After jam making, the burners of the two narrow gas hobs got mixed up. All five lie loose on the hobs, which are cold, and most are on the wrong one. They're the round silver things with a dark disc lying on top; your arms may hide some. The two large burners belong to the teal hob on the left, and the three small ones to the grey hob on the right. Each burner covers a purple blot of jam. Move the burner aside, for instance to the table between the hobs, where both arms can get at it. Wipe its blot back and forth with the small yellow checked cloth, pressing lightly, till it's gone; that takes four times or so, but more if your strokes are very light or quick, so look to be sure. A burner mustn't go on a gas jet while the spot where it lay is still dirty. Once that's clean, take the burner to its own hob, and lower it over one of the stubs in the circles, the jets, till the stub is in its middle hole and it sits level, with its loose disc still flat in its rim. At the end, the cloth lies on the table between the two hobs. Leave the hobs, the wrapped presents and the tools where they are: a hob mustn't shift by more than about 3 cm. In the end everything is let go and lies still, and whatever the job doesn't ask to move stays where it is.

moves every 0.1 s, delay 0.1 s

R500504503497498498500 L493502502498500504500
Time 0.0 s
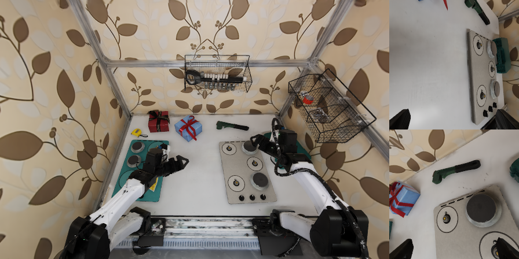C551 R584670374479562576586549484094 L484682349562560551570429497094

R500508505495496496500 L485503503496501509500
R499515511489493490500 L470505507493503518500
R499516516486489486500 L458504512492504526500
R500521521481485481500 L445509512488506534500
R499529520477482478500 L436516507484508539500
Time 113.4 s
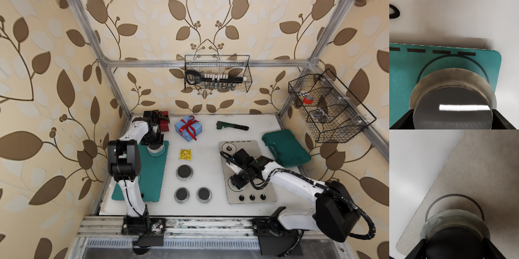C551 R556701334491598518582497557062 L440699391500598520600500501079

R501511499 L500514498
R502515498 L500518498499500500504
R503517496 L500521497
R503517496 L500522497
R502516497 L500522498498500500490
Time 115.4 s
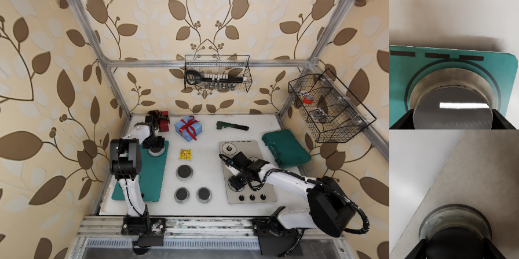C551 R556708335490598520582497557062 L440707391500598520600500501079

R503506495 L500502498
R503506495 L500502498499500500504
R503506495 L500502498
R504506496 L500502498
R504506495 L500502498499500500490
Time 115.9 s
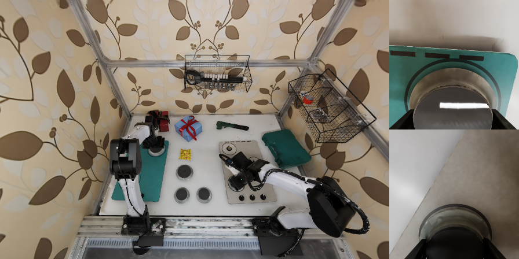C551 R556708335490598520582497557062 L440707391500598520600500501079

R503506495 L500502498
R503506495 L500502498499500500504
R503506495 L500502498
R503506495 L500502498
R504506496 L500502498499500500490
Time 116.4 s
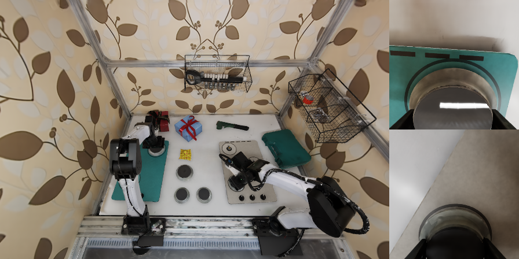C551 R556708335490598520582497557062 L440707391500598520600500501079

R504506496498500499519 L500502498
R503506495498500499519 L500502498499500500504
R503505495498500499514 L500502498
R503503496 L500502499
R503503496 L500502498499500500490
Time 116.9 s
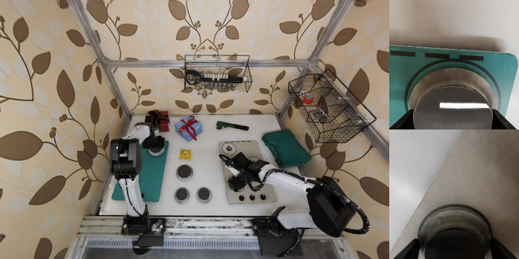C551 R556708335490597520582497557080 L440707391500598520600500501079

R503503496 L500502498
R502494496498497499500 L500502498499500500504
R502486496498495499500 L500502498
R494473494498490499500 L500502498
R486461493500487500500 L500502498499500500490
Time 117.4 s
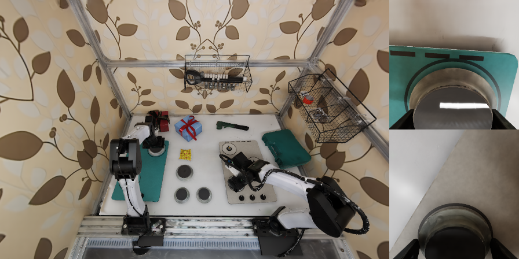C551 R556708334490598518581497559080 L440707391500598520600500501079

R464460492502483501500 L500502498
R448466485502480502500 L500502498499500500504
R436480479500477500500 L500502498
R432490477499478499500 L500502498
R429494478500479499500 L500502498499500500490
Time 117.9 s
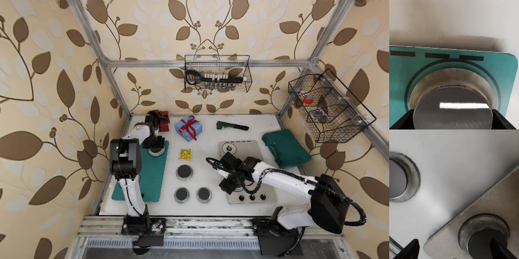C551 R539699329486598515562497578080 L440707391500598520600500501079

R428492480501480501500 L500502498
R438497486501486502500 L500502498499500500504
R449503490501492502500 L500502498
R469510495501497502500 L500502498
R480512498 L500502499499500500490
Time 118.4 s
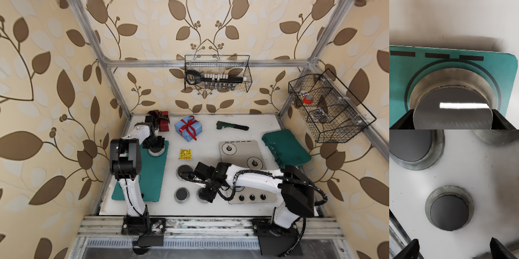C551 R515702321485598510542498591080 L440707391500598520600500501079

R487504502502501503500 L500502498
R491500502502501503500 L500502498499500500504
R494498500 L500502498
R495498499 L500502498
R496497499 L500502498499500500490
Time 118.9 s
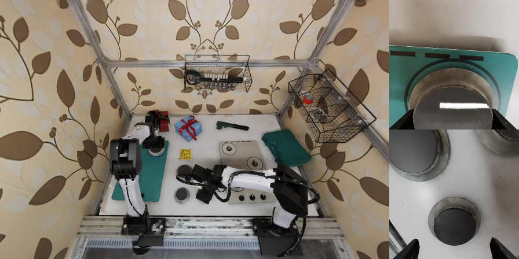C551 R512705321483598510543498590080 L440707391500598520600500501079

R496497499 L500502498
R497497499 L500502498499500500504
R497497500 L500502498
R498497501 L500502498
R498497502 L500502498499500500490
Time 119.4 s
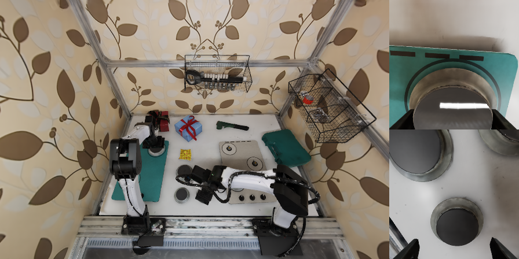C551 R511705320483598510543498590080 L440707391500598520600500501079

R498497502 L500502498
R498497502 L500502498499500500504
R498498502 L500502498
R499498501 L500502498
L500502499499500500490
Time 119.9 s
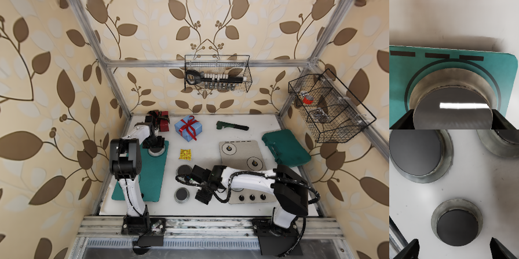C551 R511704320482598510543498590080 L440707391500598520600500501079

L500502498
L500502498499500500504
R501506501 L500502498
R501513501 L500502498
R501522502 L500502498499500500490
